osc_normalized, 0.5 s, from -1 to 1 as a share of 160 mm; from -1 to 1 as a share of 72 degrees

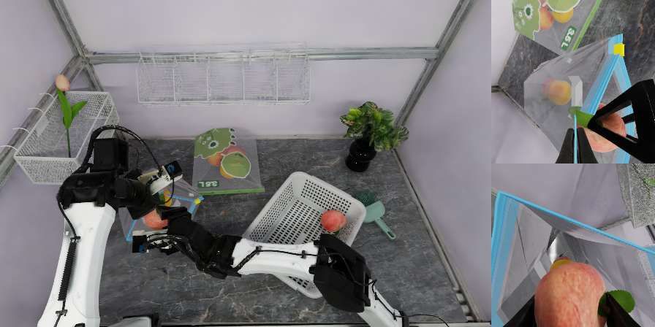R 265 287 189, 64 71 -29, 55 -15 82, 63. L 290 290 268, 51 -17 -85, -78 -51 -36, 1. Camera -113 62 872, 64 -1 -77, -1 -100 0

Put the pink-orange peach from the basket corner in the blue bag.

[0.008, -0.001, -0.007, -0.001, 0.000, -0.003, -0.87, 0.000, 0.000, 0.000, 0.000, 0.000, 0.000, 1.00]
